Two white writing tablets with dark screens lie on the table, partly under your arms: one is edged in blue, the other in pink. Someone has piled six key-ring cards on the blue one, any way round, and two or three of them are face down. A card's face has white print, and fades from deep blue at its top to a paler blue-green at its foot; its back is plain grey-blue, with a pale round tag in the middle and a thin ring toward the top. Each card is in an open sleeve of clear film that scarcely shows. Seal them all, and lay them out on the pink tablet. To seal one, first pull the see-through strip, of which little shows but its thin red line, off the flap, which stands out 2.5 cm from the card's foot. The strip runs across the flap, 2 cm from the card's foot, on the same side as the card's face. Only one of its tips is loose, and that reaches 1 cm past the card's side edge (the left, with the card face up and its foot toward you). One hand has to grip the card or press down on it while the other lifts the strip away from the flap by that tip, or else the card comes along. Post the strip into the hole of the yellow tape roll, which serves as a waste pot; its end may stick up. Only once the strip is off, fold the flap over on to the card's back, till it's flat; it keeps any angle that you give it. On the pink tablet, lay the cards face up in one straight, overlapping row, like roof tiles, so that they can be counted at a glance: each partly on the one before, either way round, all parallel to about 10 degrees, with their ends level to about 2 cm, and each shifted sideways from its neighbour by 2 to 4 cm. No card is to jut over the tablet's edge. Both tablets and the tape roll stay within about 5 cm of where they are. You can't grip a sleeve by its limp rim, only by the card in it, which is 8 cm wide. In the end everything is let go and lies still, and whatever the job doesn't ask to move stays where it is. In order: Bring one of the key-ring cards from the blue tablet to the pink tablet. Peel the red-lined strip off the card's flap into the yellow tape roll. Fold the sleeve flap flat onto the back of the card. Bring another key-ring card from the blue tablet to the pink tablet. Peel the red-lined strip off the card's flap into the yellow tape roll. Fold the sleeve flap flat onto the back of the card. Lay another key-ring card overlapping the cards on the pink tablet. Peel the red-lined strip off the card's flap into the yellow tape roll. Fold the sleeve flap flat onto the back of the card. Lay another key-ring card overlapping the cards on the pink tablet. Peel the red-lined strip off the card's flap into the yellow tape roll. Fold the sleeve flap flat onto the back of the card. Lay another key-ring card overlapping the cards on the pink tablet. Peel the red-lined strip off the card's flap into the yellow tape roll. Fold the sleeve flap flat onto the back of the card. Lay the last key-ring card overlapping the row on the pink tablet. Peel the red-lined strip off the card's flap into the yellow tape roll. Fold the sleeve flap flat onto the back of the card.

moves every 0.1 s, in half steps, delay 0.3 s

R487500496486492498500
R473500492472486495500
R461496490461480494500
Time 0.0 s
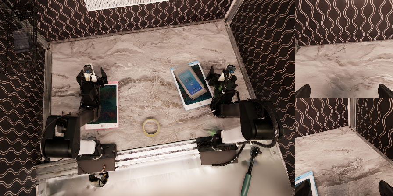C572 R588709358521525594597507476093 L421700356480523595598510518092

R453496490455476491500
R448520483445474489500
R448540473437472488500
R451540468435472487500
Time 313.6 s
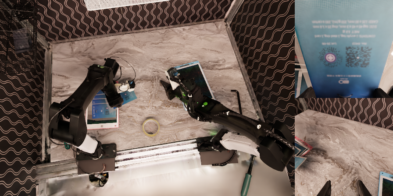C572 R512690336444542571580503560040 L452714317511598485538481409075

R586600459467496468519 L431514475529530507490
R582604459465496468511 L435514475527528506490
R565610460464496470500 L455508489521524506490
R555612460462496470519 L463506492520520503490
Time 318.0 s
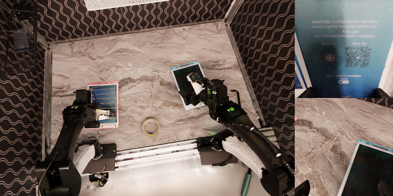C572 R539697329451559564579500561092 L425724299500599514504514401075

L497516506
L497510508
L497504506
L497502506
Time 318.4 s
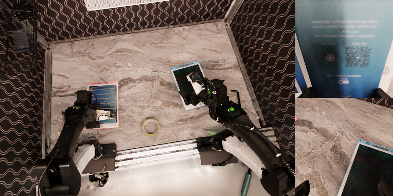C572 R539697329451559564579500561092 L425727299499599515505515401075

L497502504
L497502504
hold
hold
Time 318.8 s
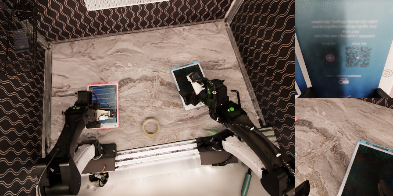C572 R539697329451559564579500561092 L425727300499599515505515401075

hold
hold
hold
hold
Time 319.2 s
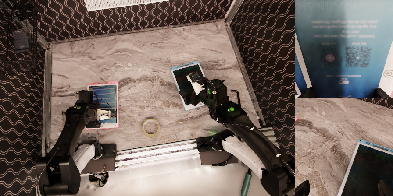C572 R539697329451559564579500561092 L425728300497599515505515401075

L500500500500500500514
L500498500500500500506
hold
hold
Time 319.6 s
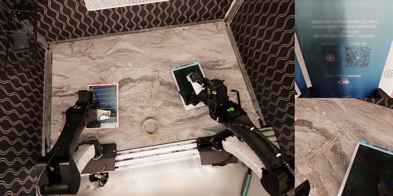C572 R539697329451559564579500561092 L425728300497599515505515401076

hold
hold
hold
hold
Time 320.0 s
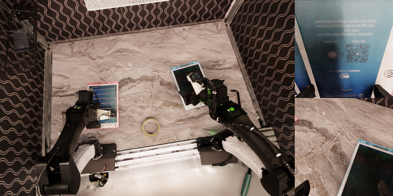C572 R539697329451559564579500561092 L425728300497599515505515401081

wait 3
L500492500500500500511
L500486500500500500511
L502468502500500500507
L501452504
L500428498
L500414490
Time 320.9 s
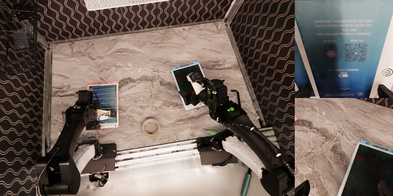C572 R539697329451559564579500561092 L425727300497599514505514401091

L500406476
L500408462494500499500
L502412452490500498500
L502412448490500498500
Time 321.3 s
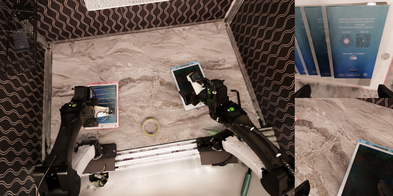C572 R539697329451559564579500561092 L425715302496598518505518402091

L503444458488500498500
L501474468490500498500
L500500474490500498500
L500504486494500499500
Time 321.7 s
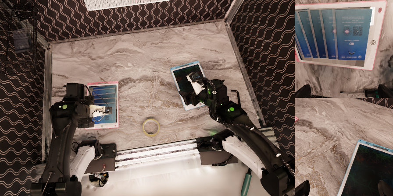C572 R539697329451559564579500561092 L425699299496598520505520402091

L501502492
L501502496
hold
hold
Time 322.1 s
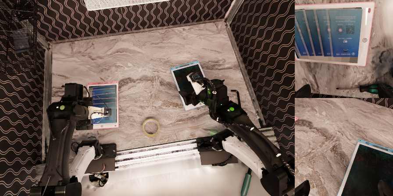C572 R539697329451559564579500561092 L425697296496599516505516401091

hold
hold
hold
hold
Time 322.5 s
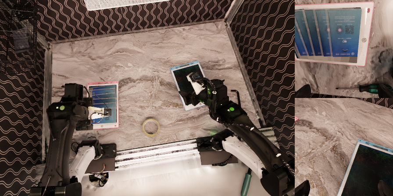C572 R539697329451559564579500561092 L425697296496599516505516401091

hold
hold
hold
hold
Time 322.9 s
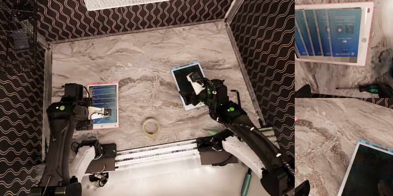C572 R539697329451559564579500561092 L425697296496599516505516401091

hold
hold
hold
hold
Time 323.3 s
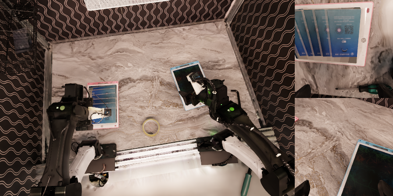C572 R539697329451559564579500561092 L425698295497599515505515401091

hold
hold
hold
hold
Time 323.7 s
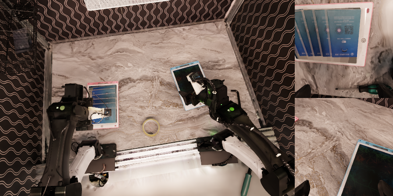C572 R539697329451559564579500561092 L425698295497599515505515401091

done
